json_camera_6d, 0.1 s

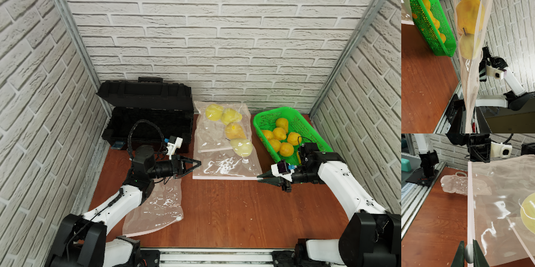R 213 159 741, -95 17 28, -3 -90 44, 10. L -13 109 748, 98 -11 18, 13 -38 -92, 13. Camera 895, 1 -63 -78
{"right": {"position": [0.213, 0.159, 0.741], "rotation": [-0.325, -0.409, -0.853, -0.035, -0.896, 0.443], "gripper": 0.010}, "left": {"position": [-0.013, 0.109, 0.748], "rotation": [-0.169, -0.919, 0.355, 0.127, -0.378, -0.917], "gripper": 0.013}}

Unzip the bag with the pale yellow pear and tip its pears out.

{"right": {"position": [0.215, 0.159, 0.742], "rotation": [-0.339, -0.392, -0.856, -0.043, -0.902, 0.430], "gripper": 0.000}, "left": {"position": [-0.012, 0.109, 0.746], "rotation": [-0.168, -0.921, 0.351, 0.123, -0.373, -0.920], "gripper": 0.010}}
